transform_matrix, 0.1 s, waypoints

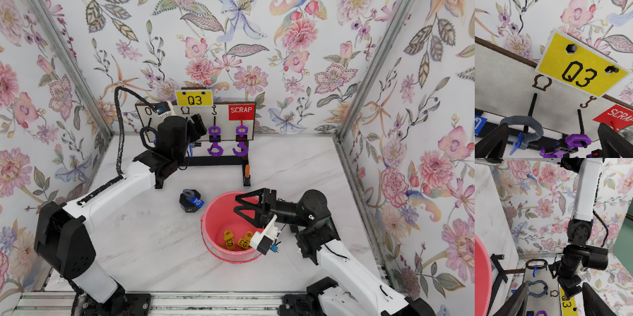R 191 -65 303, 14 99 7, 3 -7 100, 55. L 478 110 333, 97 -1 -22, 9 -89 45, 93. Camera -130 -55 880, 64 0 -77, 0 -100 1
right matrix: -0.990 0.027 0.140 0.191 0.138 -0.074 0.988 -0.065 0.037 0.997 0.069 0.303; gripper: 0.055
left matrix: 0.202 0.092 0.975 0.478 0.458 -0.889 -0.011 0.110 0.865 0.449 -0.222 0.333; gripper: 0.093

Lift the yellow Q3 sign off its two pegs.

right matrix: -0.987 0.036 0.159 0.194 0.156 -0.075 0.985 -0.066 0.048 0.996 0.069 0.303
left matrix: 0.153 0.111 0.982 0.490 0.701 -0.712 -0.029 0.100 0.696 0.693 -0.187 0.344; gripper: 0.094
